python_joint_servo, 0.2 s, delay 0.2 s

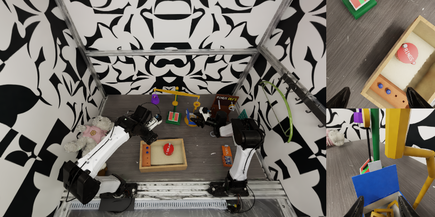R joints 1 117 47 54 -57 -14, 436 -160 109, 51 85 -15, 86 -52 1, 46. L joints -30 76 70 -58 7 18, 251 127 202, 28 -34 -90, -77 -64 0, 78. Camera -123 63 903, 62 -1 -78, -1 -100 0
right.servo_j([0.015, 2.047, 0.825, 0.948, -1.003, -0.245])
right.gripper.move(0.046)
left.servo_j([-0.522, 1.324, 1.227, -1.012, 0.128, 0.322])
left.gripper.move(0.078)

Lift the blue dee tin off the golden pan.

right.servo_j([-0.057, 1.893, 0.767, 0.815, -1.063, -0.280])
right.gripper.move(0.045)
